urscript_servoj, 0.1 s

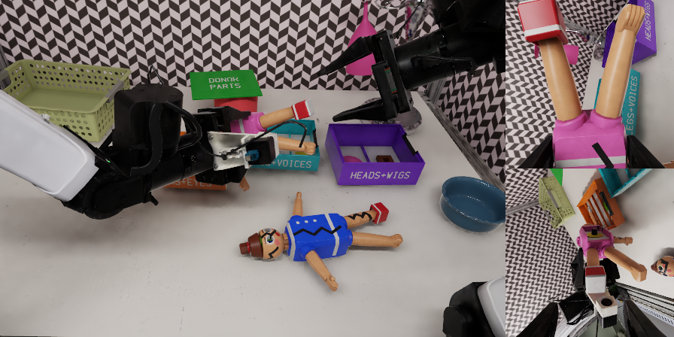R joints 1 75 68 -54 -53 54, 286 -162 240, 26 80 -54, -49 -37 -79, 61. L joints -50 95 37 47 -4 65, 309 -41 151, 68 -70 -20, -43 -16 -89, 61. Camera -157 -24 480, 76 -5 -65, -4 -100 3
servoj([0.0214, 1.3091, 1.1878, -0.9473, -0.9262, 0.9386]) # right
rq_move(91) # right
servoj([-0.8723, 1.6618, 0.6536, 0.8144, -0.0739, 1.1334]) # left
rq_move(91) # left

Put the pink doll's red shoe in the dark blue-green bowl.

servoj([0.0665, 1.2828, 1.0854, -0.7807, -0.9196, 1.0403]) # right
rq_move(92) # right
rq_move(202) # left
